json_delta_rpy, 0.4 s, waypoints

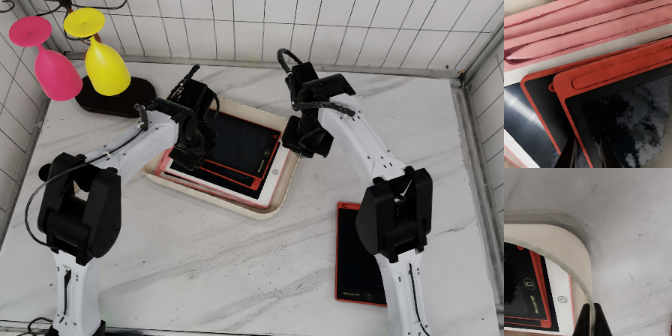R 440 -107 71, 2 6 -100, -31 -95 -7, 3. L 439 128 36, 19 -13 -97, 83 -50 23, 19. Camera 14 -3 877, 43 1 -90, 5 -100 1

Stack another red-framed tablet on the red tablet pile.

{"right": {"position": {"x": -8.5, "y": 5.7, "z": 0.1}, "rotation": {"roll": 0.6, "pitch": 1.5, "yaw": 3.1}, "grip": 0.00}, "left": {"position": {"x": 20.2, "y": -2.0, "z": -7.5}, "rotation": {"roll": 0.0, "pitch": -2.8, "yaw": 0.4}, "grip": 0.64}}
